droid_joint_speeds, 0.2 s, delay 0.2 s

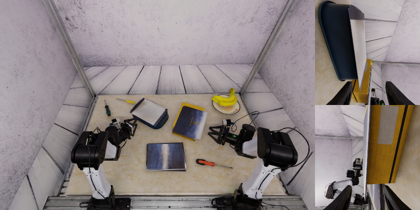R joints -16 109 33 50 -76 62, 357 -237 93, 48 87 -11, 0 -13 -99, 51. L joints -1 108 28 71 32 -85, 414 206 108, 82 -56 -12, 9 -9 99, 49. Camera -130 58 880, 66 1 -75, 0 -100 -2

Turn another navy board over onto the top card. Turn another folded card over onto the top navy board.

[0.19, 0.18, 0.05, 0.28, 0.22, 0.17, 0.42, -0.12, 0.23, 0.26, -0.06, -0.12, -0.02, 0.42]
